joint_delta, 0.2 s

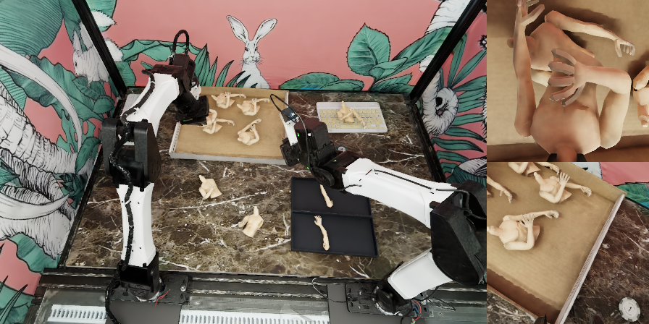R joints 39 91 58 -1 16 -3, 386 -57 168, 79 27 -55, 43 -88 19, 26. L joints -5 128 116 -64 12 -13, 485 214 114, 21 -25 -95, 7 -96 27, 13. Camera -119 46 831, 54 3 -84, 5 -100 -1

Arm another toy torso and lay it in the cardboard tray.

R507541527321518565501 L502521553566467544487
